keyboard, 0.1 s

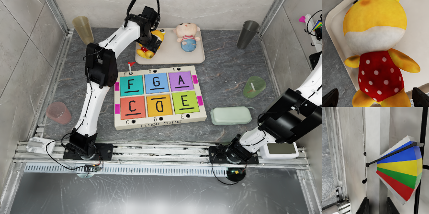R 587 537 434, 57 77 26, 81 -59 -4, 22. L -66 743 744, 3 88 47, 87 21 -46, 91. Camera 840, 0 89 45, 100 -1 0

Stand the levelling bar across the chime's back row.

R> s1 l5 x22
